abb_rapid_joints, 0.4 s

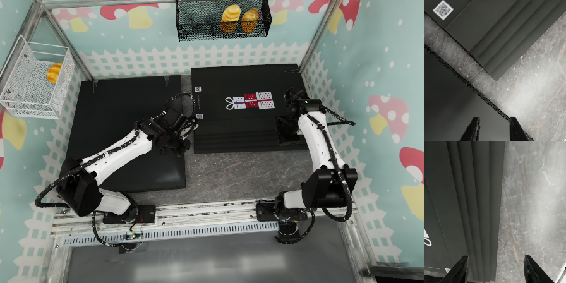R joints 0 80 73 -74 -1 87, 263 -297 168, 15 2 -99, -99 -7 -15, 55. L joints -41 81 62 -46 3 6, 247 86 136, 28 -31 -91, -71 -70 1, 27. Camera -166 -7 965, 46 -2 -89, -2 -100 1
T_ROB_R: MoveAbsJ [0.5,80.0,72.9,-73.6,-1.2,86.5], vmax, fine, tool0;
T_ROB_R: g_MoveTo 54.7;
T_ROB_L: MoveAbsJ [-40.5,80.9,61.8,-46.2,3.4,5.7], vmax, fine, tool0;
T_ROB_L: g_MoveTo 27.3;

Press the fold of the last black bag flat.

T_ROB_R: g_MoveTo 55.6;
T_ROB_L: MoveAbsJ [-40.4,74.8,61.6,-45.3,3.4,6.0], vmax, fine, tool0;
T_ROB_L: g_MoveTo 28.0;
